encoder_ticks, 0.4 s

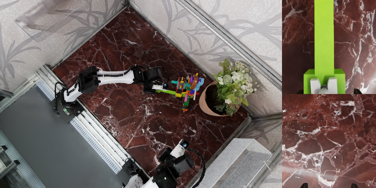R joints -11 62 68 -72 -9 -19, 231 -325 215, 41 7 -91, 16 -99 0, 46. L joints -33 131 106 -40 12 22, 434 -18 46, 22 -39 -89, -85 -53 2, 53. Camera 179 -152 1166, 15 15 -98, 71 -70 0
1921,2758,2820,1224,1951,1833,46,1675,3544,3248,1598,2183,2299,53

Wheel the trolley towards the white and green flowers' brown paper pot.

1921,2758,2820,1224,1951,1833,46,1676,3536,3249,1617,2184,2293,54
